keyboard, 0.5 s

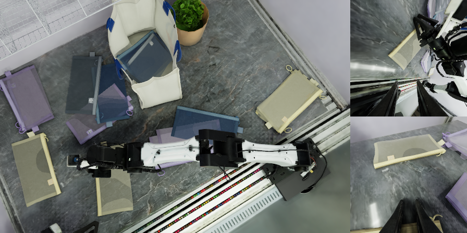R -300 997 97, -78 62 -4, -5 0 100, 26. L -235 900 -101, 30 70 64, 27 -71 65, 37. Camera 1010, 0 97 26, 100 0 0

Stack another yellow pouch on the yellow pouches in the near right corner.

R> d27 r7 w17 k1 e9 j2
